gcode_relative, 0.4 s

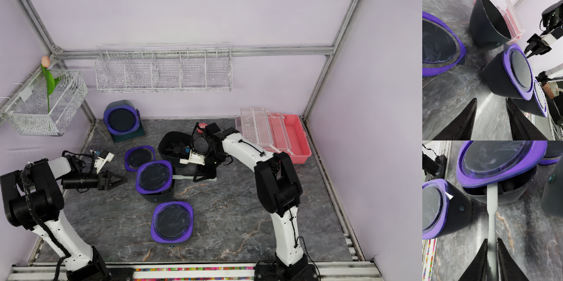R 321 -3 104, -21 61 -77, 96 -1 -28, 13. L 327 289 90, 26 -86 -44, -52 -51 69, 45. Camera -121 -59 855, 64 -1 -77, -2 -100 -1

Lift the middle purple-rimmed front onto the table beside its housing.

T1 G91 G1 X3.9 Y13.4 Z6.2 A-2.3 B-0.1 C0.2 S0.0
T2 G91 G1 X-21.6 Y-0.8 Z4.3 A-8.1 B10.5 C9.8 S45.4
